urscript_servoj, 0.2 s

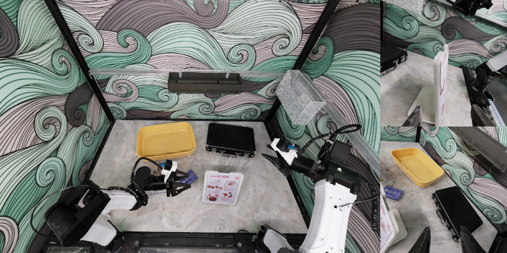R joints -33 64 74 -68 -62 -77, 258 -297 345, 70 60 -39, 72 -59 37, 36. L joints -34 88 20 67 50 -17, 207 7 185, 10 -99 -2, -94 -10 32, 54. Camera -76 -2 852, 67 0 -74, 1 -100 1
servoj([-0.5720, 1.1122, 1.2932, -1.1838, -1.0788, -1.3512]) # right
rq_move(155) # right
servoj([-0.5915, 1.5415, 0.3424, 1.1614, 0.8696, -0.3011]) # left
rq_move(105) # left

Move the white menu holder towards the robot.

rq_move(153) # right
servoj([-0.5770, 1.5141, 0.3447, 1.1408, 0.8680, -0.2903]) # left
rq_move(102) # left
